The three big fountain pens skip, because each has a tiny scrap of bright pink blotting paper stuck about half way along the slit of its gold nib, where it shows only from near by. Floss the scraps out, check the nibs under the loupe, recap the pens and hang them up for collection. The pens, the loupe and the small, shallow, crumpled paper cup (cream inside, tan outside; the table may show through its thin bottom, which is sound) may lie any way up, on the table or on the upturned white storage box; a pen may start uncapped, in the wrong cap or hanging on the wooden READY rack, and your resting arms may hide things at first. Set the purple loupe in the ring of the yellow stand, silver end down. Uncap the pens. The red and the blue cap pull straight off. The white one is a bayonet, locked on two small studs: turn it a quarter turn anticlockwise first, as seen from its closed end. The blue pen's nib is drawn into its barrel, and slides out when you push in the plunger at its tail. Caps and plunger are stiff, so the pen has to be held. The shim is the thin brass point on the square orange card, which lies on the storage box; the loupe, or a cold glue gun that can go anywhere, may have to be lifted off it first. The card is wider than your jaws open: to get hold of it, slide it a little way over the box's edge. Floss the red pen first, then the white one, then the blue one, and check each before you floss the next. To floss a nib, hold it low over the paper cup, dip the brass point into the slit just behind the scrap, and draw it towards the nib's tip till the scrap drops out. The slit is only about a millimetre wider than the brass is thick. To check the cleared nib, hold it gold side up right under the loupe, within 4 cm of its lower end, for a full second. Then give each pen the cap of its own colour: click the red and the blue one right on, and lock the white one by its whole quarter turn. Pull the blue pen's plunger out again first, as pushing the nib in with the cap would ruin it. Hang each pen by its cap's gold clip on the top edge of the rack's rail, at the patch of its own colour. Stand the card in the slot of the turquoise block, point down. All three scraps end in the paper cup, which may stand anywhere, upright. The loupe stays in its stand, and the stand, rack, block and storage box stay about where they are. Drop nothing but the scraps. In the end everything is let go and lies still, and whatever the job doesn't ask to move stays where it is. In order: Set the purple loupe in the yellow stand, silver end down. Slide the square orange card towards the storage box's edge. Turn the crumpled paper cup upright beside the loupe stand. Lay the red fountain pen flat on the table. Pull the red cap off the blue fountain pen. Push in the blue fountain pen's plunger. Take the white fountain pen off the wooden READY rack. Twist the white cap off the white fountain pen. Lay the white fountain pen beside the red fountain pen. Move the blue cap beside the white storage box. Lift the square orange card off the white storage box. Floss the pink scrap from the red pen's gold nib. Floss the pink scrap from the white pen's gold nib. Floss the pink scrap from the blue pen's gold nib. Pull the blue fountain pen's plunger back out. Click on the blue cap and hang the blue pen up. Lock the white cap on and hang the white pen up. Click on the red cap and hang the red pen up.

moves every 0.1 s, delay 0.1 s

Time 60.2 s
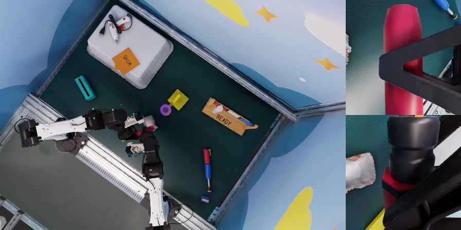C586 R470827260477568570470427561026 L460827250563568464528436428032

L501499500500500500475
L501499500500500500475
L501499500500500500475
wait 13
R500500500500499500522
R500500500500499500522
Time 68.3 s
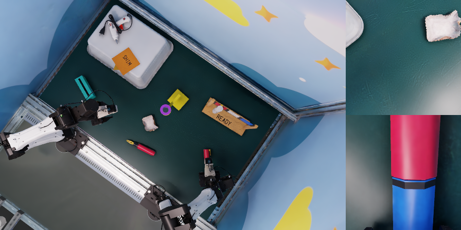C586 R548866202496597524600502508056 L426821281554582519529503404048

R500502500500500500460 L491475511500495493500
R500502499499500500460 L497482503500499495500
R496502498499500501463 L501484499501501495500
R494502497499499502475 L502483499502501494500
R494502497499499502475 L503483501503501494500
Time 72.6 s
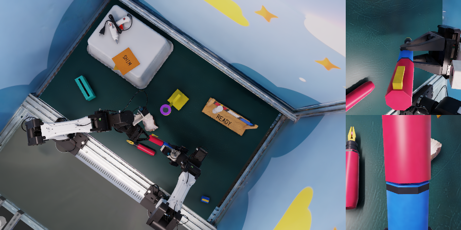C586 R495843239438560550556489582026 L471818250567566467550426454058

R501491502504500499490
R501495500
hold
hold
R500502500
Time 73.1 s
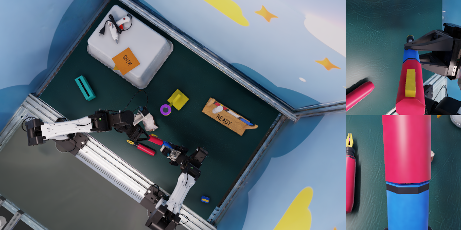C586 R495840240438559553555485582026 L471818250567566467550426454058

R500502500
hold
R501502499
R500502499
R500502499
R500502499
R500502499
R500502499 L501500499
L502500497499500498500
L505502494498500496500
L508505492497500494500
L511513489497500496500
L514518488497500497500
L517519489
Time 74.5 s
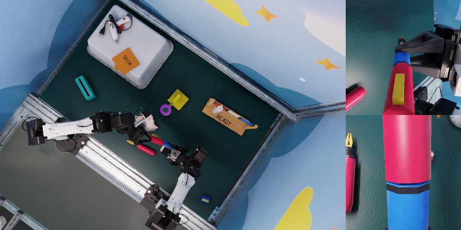C586 R495840240438559553555485582026 L475818247571562465545423455058

L516519491
L511515496
L506511499
L502507501
L500506502
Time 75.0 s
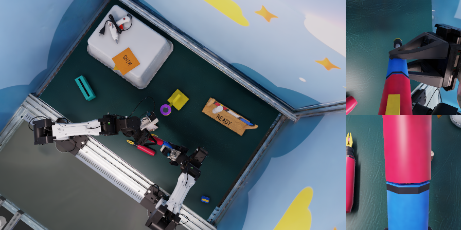C586 R495840240439559553556485582026 L480822244571560463544421456058

L499507501
L498508502
L498508502
L498509501
L497508501500499502460
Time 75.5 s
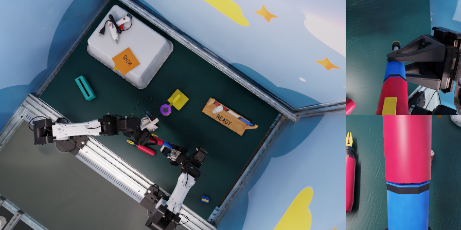C586 R495840240439559552556485582026 L481822244572560464544421457058

L498506500500499502460
L499503500500500501460
L500499499500501500474
L500499499500501500474
L500499499500501500474
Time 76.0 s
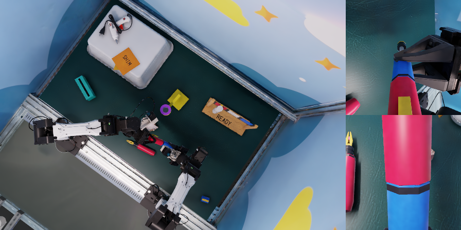C586 R495840240439559552556485582026 L480824244571561465545422457028

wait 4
R502502499499500499490 L500497500501501499490
R504505498498501498490 L501496501503502497490
R505508497497501497490 L501494502506504495490
R507511496495502496490 L501492503509506493490
R508512495495502495490 L501490504513508491490
R509514494494503495490 L501489504515510489490
R509514494494502495490 L502489504516511488490
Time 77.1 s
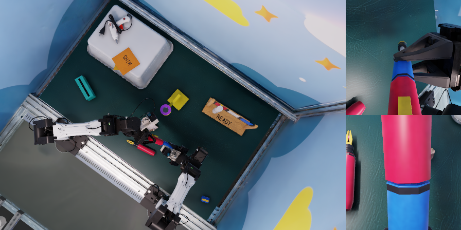C586 R495841239439560552556485582026 L480824245571561465539424448028

R509513495494502495490 L502488503516511488490
R508513495494502495490 L502488502517512487490
R508513495494502495490 L502488502518513487490
R508513495494502495490 L502488503517513487490
R509513495494502495490 L502488502516512487490
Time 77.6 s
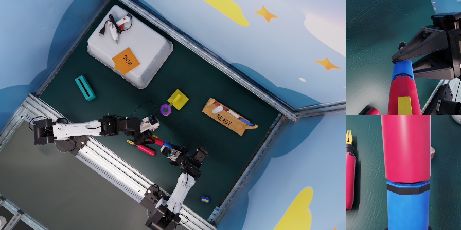C586 R495841239439560552556486582026 L480825245571561466524433430028

R508512495495502495490 L502488502511509490490
R507510496496502496490 L502487502507506491490
R506509496496502496490 L502485502503503492490
R506508497497502496490 L502484502502502493490
R505507497497502497490 L502484502501501493490
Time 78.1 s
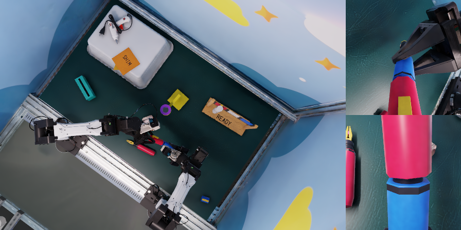C586 R496842239440562551556486582026 L480826245571562466515440422027

R505506498497501497490 L502483502501501493490
R504505498498501497490 L502483502500501493490
R504504499498501497490 L502483501500500494490
R503503499 L502483501500500494490
R498499501 L503482499500501494490
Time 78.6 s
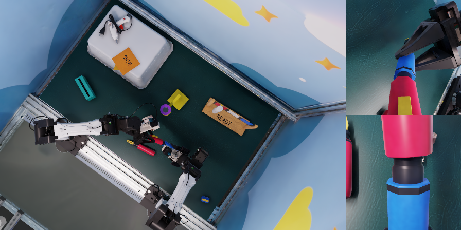C586 R499846237446568550558487581026 L480826246572561466514440421027

R488489505505497506490 L502490498500501497490
R487483508508497508490 L500507500
R486482508509496509490 L499515501500499506490
R487483508508497509490 L499515501500498506490
R488483508508497508490 L499515501500499506490
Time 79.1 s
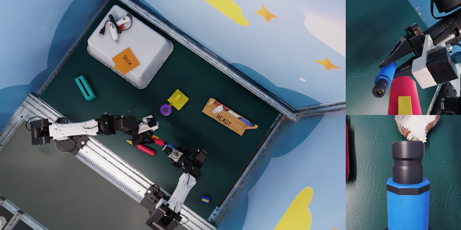C586 R501848236449572547558489580026 L481818245576554465507439421027

R490485507507497507490 L499514502500498505490
R493487506506498506490 L500510502500498504490
R495489505505499504490 L500505501
R497492504504499503490
R499495502
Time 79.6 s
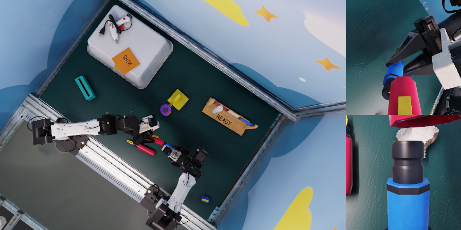C586 R498845238444567549558488581026 L480822246574557466510439421027

R500497501
hold
hold
hold
R502500499501500500490 L495498502
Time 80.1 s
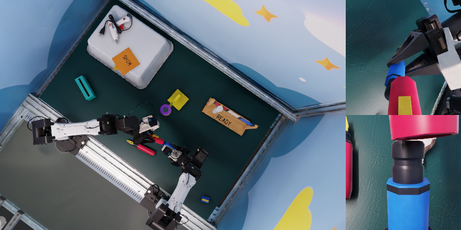C586 R498844238443565550557487581026 L480822246574558466511439421027

R503499499502499502490 L491497503500501501490
R504499498504498503490 L484495504
R505499498505498505490 L478493505500502503490
R503501498504498505490 L480491503
R500503498501498504490 L484492500
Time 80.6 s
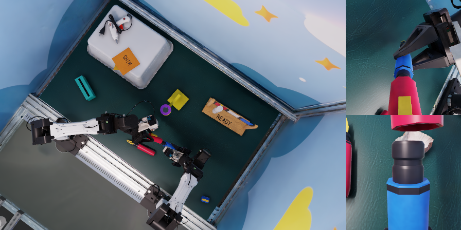C586 R499843238441561553556484581026 L477822248573560467514439422027

R499502499500499503490 L489494497500503499490
R499502499 L491496497500503499490
R500503499 L492495498500503498490
R500504499 L493496498
R500504498 L495499499
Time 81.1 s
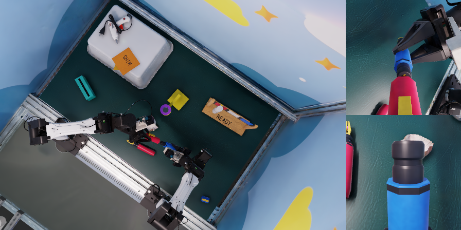C586 R499843238439559553555483582026 L475820247572560465513439422027

R500503499 L498501499
L500502500
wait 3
R503503498 L497499502
R506505497499501501490 L493497504500499501490
R512504499492507506490 L478502509502496507490
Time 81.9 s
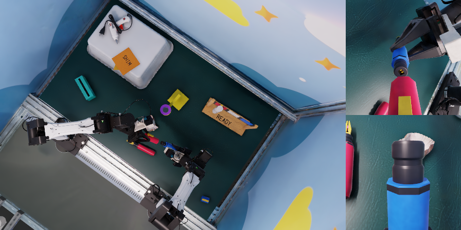C586 R500844238439559553556485582026 L474820247572559464511439422027

R515501502486513511490 L464506512503494512490
R516494509477522518490 L447519517505490521490
R516490513470530524490 L436533521507486529490
R515487515464535529490 L428544523509485535490
R516488515461539532490 L423550523510485539490
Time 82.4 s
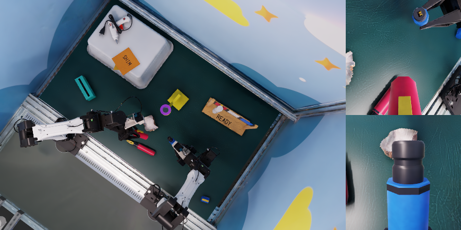C586 R506842241440559554574517565026 L457824252562574475531447421027

R516489515459540533490 L421550525511486540490
R515491514458541534490 L419548525512486540490
R516491514458542534490 L417546525513488540490
R517491514458542533490 L416544525514490541490
R518490516456545536490 L424543523513492537490
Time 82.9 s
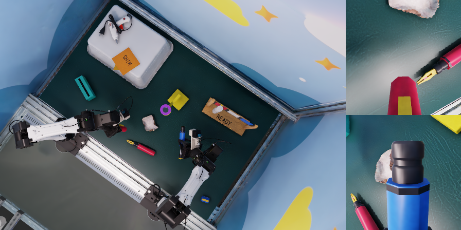C586 R512836247441559555576564513026 L433838259530595490558474423027

R520489519454548538490 L432542521512494533490
R518490517457545535490 L452538515508496523490
R515492514462541531490 L471532510506498515490
R509497508472529521490 L485524507504499509490
R505501505480520513490 L494519506504499506490
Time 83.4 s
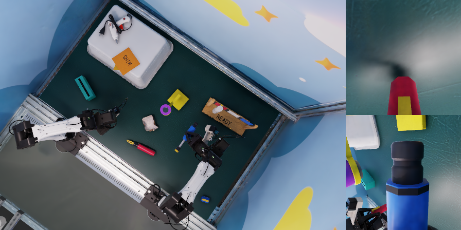C586 R518830254444560557532579448026 L414852264502600499566498425027

R502503503487511506490 L496512505503500504490
R502504503492506501490 L495509504503500504490
R503503503496503498490 L494506503502499505490
R503503503497501497490 L493505503502499505490
R503503503498500496490 L492504503502499506490
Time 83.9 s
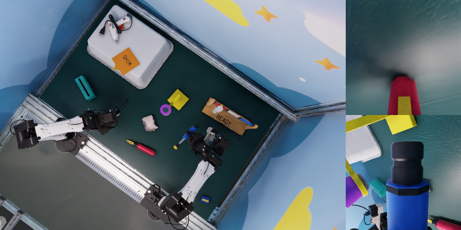C586 R518830254444561556515574435026 L415855264503600500566498425027

R503503503499500496490 L492504503502499506490
R503502502499500496490 L492504502502499506490
R503502502500500497490 L493503501501499504490
R503500502 L494502502501499504524
R502500502 L494502502501499504524
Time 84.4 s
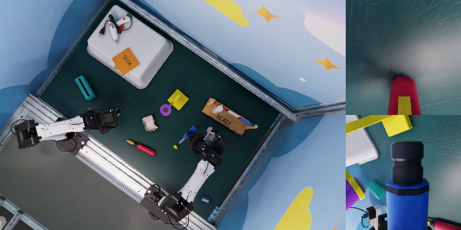C586 R519831254445563555516573433026 L414856265502600501566499425028

L494502501501500503521
hold
L502498498
L502498498
L502498498
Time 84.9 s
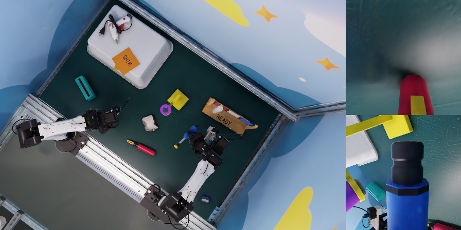C586 R519831255446563556517573434026 L412857266497600503566504425049

L502498498
L503498498
L503499499
L502500499
hold
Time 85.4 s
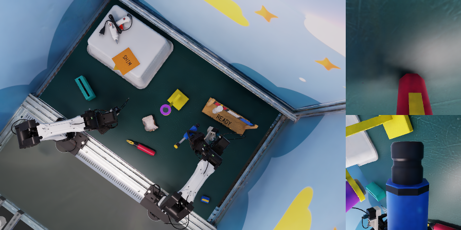C586 R519831255446563556517573434026 L412856265498600502566503425049

hold
hold
R493501506 L500495500
R488503513 L500490500
R480506523 L500479500
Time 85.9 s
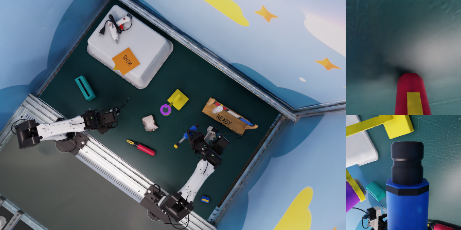C586 R518831256446563556518573434026 L412856265498600502566502425049

R475509528 L502468500
R482510522 L503459501
R491510514498504500490 L500458501501501500500
R502509506498504500490 L502453504506506500500
R505509501497504500490 L506448507511512499500
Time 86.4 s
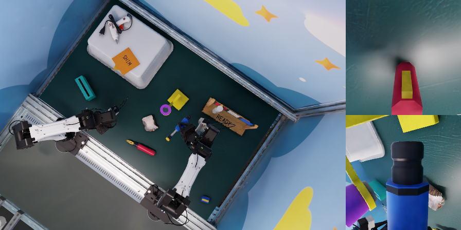C586 R509831264444562555520574436026 L415844266501600503566501425049

R505508499497503500490 L517440513521520496500
R504507499498503500490 L524436517528526493500
R504506498498502499490 L535447512536530492500
R505506498 L544458507541532490500
R503506498 L555472500544531488500
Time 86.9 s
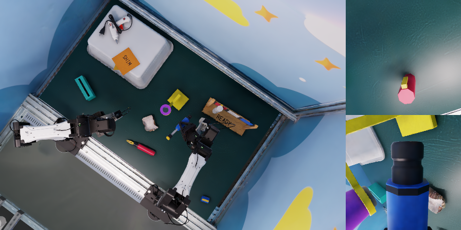C586 R510832265445563555519574435026 L424824267515595526544517412049

R501505498 L567476498546528483500
R501504498 L576481494543523481500
R501502499 L579485489539518481500
L582487483531512482500
L582488477525508483500
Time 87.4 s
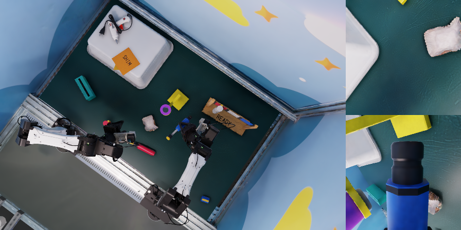C586 R510833265446564555519572434026 L447820261544572554515554417049

L581489472520505484500
L582485468517504483500
L579483467515503483500
L576485467514502484500
L562487474512501487500
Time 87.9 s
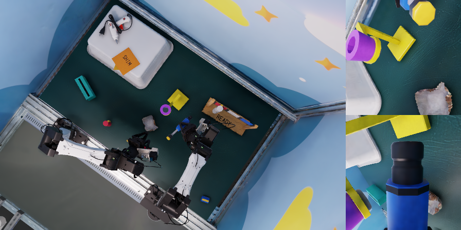C586 R510833264446564555518572434026 L476823249557553563513569429049

L548489480510500489500
L528489490507499492500
L517488495505499493500
L510489498504499494500
L508491498503499495500
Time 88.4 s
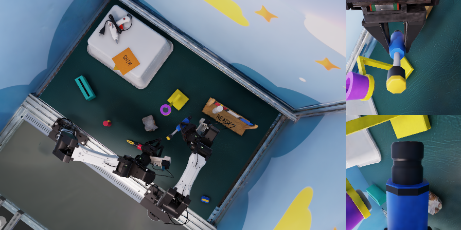C586 R510833264446564555518572434026 L489822243562544565516574434049

L508492498502499496500
L507494498502498496500
L506495498502499496500
L504499498
L502501499
